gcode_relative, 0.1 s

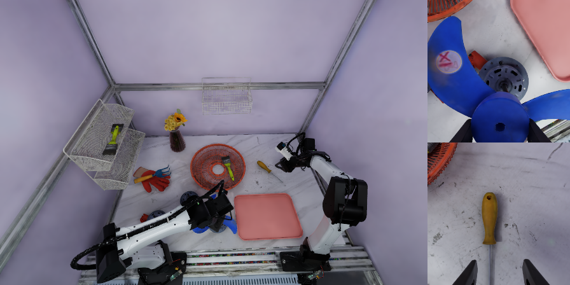R 438 -282 103, 45 41 -79, 67 -75 -1, 47. L 141 85 142, 28 -17 -94, -53 -85 0, 51. Camera -109 88 906, 66 -1 -75, -1 -100 0

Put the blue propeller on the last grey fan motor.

T1 G91 G1 X0.0 Y0.0 Z0.0 A0.0 B0.0 C0.0 S47.6
T2 G91 G1 X1.3 Y-1.6 Z-2.1 A-0.2 B0.0 C0.0 S9.3
